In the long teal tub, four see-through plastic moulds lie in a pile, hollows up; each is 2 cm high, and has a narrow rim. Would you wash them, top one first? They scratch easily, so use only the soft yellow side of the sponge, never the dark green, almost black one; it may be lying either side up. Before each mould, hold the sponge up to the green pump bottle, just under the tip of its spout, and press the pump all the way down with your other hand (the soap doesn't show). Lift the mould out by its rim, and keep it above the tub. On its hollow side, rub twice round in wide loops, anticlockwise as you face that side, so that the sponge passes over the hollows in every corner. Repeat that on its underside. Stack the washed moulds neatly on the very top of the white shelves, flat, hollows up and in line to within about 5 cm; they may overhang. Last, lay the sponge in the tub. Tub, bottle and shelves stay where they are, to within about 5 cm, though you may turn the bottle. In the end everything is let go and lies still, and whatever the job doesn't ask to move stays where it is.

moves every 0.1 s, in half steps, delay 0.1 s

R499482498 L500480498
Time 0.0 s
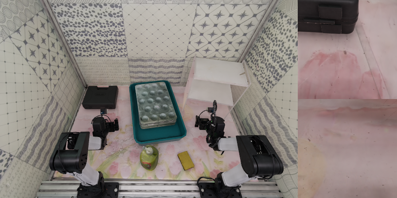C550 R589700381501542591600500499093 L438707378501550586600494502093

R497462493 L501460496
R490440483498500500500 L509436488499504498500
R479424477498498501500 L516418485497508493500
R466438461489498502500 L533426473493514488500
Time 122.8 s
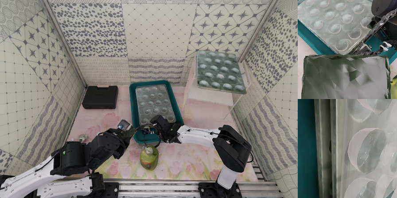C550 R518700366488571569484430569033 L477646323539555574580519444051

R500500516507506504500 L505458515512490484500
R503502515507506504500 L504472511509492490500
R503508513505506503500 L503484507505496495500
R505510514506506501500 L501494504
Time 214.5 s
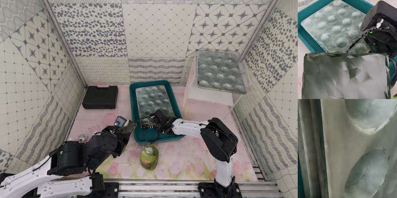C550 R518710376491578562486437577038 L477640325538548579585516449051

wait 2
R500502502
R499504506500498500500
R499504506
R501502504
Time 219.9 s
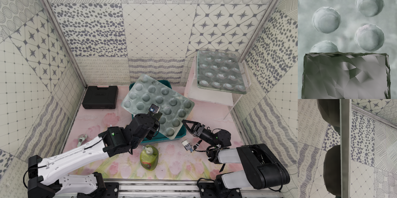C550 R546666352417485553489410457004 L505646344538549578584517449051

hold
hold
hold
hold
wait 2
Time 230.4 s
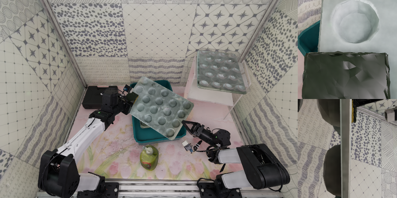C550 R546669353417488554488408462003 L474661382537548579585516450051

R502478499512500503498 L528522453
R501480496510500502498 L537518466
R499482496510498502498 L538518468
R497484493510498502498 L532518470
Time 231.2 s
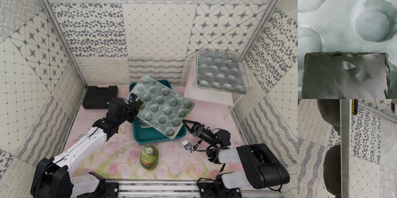C550 R546668354418487556488409461003 L482664373538548579584517449051

R498486491508498502498 L515516479
R499486494508498500498 L518516477
R498486491510498500498 L513514478
R499486494508498500498 L508514481
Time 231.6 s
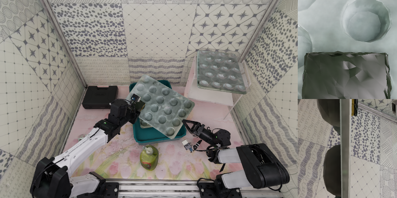C550 R546668354418487556488409461003 L484664372538548579585517449051

R499486494508498500498 L504514484
R499486494508498500498 L505512487
R499486494508498500498 L505512487
R499486494508500502498 L505512489
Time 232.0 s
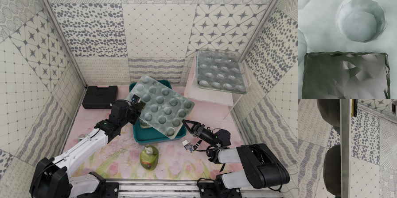C550 R546668353418487555488409460003 L485664371538548579585517450051

R501488496508500502498 L502512492
R500488498508502502498 L501512494
R500488498508502502498 L501512496
R500488498508502502498 L501510496
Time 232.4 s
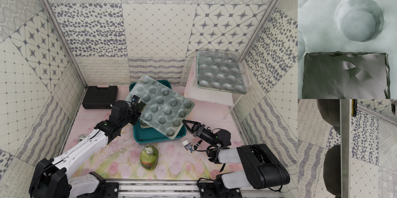C550 R546667353417487555488409460003 L485664370538548579585516450051

R500488498508500502498 L501510496
R501488496508500502498 L501510496
R501488496508500502498 L501510496
R501488496508500502498 L501508496
R501486496508500502498 L501508496
R501486496508500502498 L500508498
R501486496508500502498 L499506498
R501486496508500502498 L499506498
R501486496508500502498 L499504498
R501486496510500502498 L500504500
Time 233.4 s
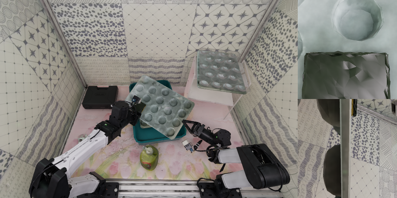C550 R546668353417487555488409461003 L485665370538548579585516450051

R501484496510500502498
R501482496510500502498
R501478496512502501498 L499496504
R501478496512502501498 L499494504
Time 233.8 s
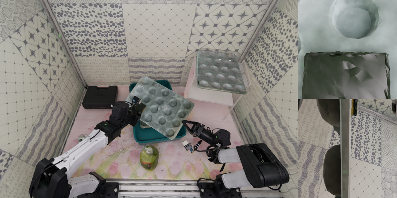C550 R546668353417488555488408462003 L485666369538550578585516449051

R501480496512502501498 L501494504
R501480496512502501498 L499494504
R501480496512502501498 L526498488
R501480496512502501498 L550502473
R501482496512500501498 L570508457
R499484494510498500498 L549510468
R497484493510496500498 L541512473500490500500
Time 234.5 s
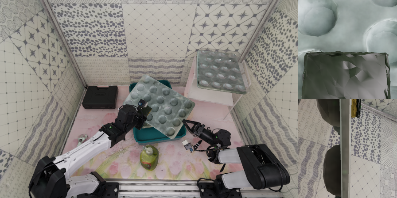C550 R547668354418487556488409461003 L495666364542549576582516445051

R497484493510496500498 L543512473502488500500
R499486496508498502498 L558512462502490499500
R499486496508498502498 L544512471500492498500
R499484496508498502498 L541514473500490500500
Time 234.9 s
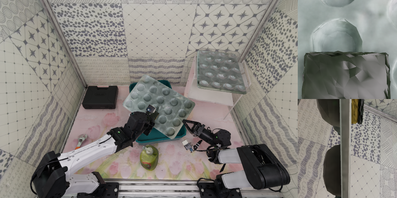C550 R547668354418487556487409461003 L504668358541549577582517445051

R499484496508498502498 L547514468500490500500
R499484496508498502498 L563512457500492498500
R499482496510498502498 L547508468500494498500
R499482496510500502498 L546508472500492498500
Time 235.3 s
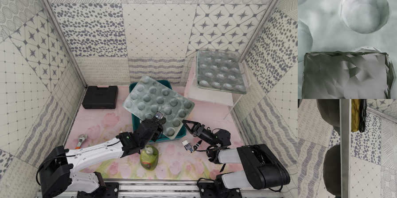C550 R547668353418488555487409461003 L513670351540549578583517446051

R501480496510500502498 L551508467500492498500
R500480498509500504498 L568510456
R500480498509500504498 L551510467
R500480498509500504498 L545502490498494500500
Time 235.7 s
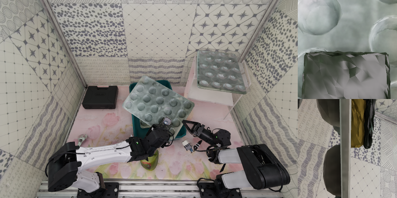C550 R546668353417488555487409461003 L522672344540548578583518447051

R502480499509500504498 L549492510498494500500
R500480498509500504498 L543480537
R497480493510498502498 L529470558
R493478488512494503498 L512464573
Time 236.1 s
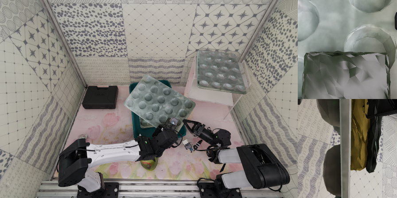C550 R548668354419488558487409462003 L529671345538549579584519448051

R493480488512494501498 L515458584
R495480488512494501498 L526458588
R496482489512496501498 L528468572
R496482489515496499498 L533470567
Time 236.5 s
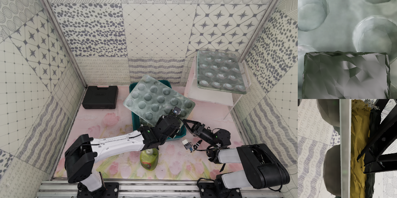C550 R547668354419488557488408463003 L533665356540549577583515447051

R496482489515496499498 L537470568
R498482489515498499498 L537468568
R498482491515498499498 L548474559
R501480494515500499498 L557478546
